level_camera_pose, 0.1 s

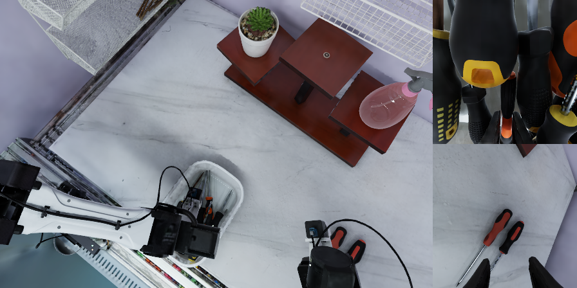R 251 629 -49, 49 78 40, 83 -55 6, 43. L -73 739 -8, 7 100 -7, 95 -9 -30, 15. Camera 759, 0 95 31, 100 0 0
R563657238549578540583445506043 L482685248507600493595491470015

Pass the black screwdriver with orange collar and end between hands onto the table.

L482686248508599493595490471015
